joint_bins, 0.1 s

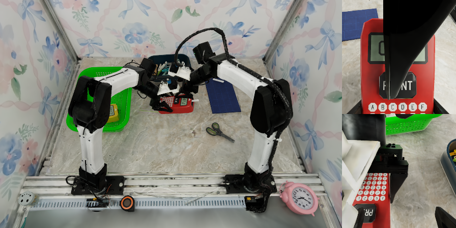R joints 27 110 93 -45 -32 -48, 379 -23 173, 12 65 -75, 99 -16 3, 86. L joints -24 115 85 -43 48 66, 332 12 118, -16 -76 -63, -98 17 5, 71. Camera -182 29 842, 53 -2 -84, -1 -100 1

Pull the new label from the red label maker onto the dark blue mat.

119 113 114 126 120 121 191 128 127 127 129 128 127 165
